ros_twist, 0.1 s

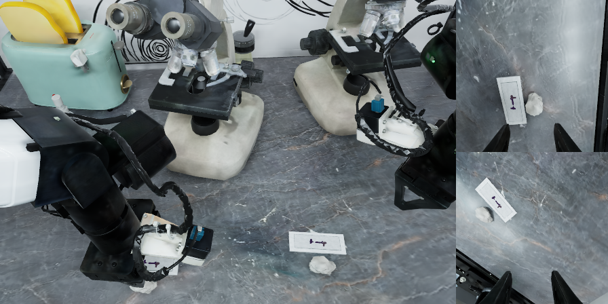R 217 -254 143, 11 12 -99, 71 -70 -1, 46. L 159 125 74, -2 -13 -99, -99 16 0, 45. Camera -59 3 553, 66 -1 -75, -4 -100 -2

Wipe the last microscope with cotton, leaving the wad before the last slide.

right_twist: {linear: {x: 0.000, y: 0.000, z: 0.000}, angular: {x: 0.00, y: 0.00, z: 0.00}}
right_gripper: {position: 0.045}
left_twist: {linear: {x: 0.000, y: 0.000, z: 0.000}, angular: {x: 0.00, y: 0.00, z: 0.00}}
left_gripper: {position: 0.045}
